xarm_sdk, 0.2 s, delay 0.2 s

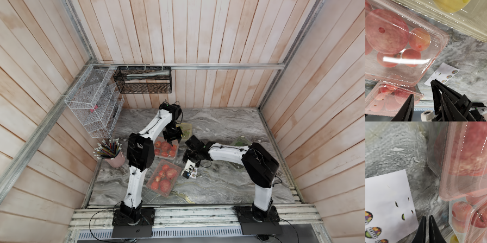R 269 45 45, 11 47 -87, 33 81 48, 6. L 349 102 131, -19 -15 -97, 27 -96 9, 36. Camera -123 67 901, 64 -1 -77, -2 -100 0
right.set_servo_cartesian([269.0, 44.8, 44.6, 151.1, -3.6, 160.0])
right.set_gripper_position(51)
left.set_servo_cartesian([349.1, 101.5, 130.5, 174.6, 13.0, 14.3])
left.set_gripper_position(328)

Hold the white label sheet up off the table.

right.set_servo_cartesian([268.5, 49.3, 13.4, 151.3, -3.5, 159.8])
right.set_gripper_position(49)
left.set_servo_cartesian([349.9, 101.2, 130.4, 174.5, 12.9, 14.3])
left.set_gripper_position(316)
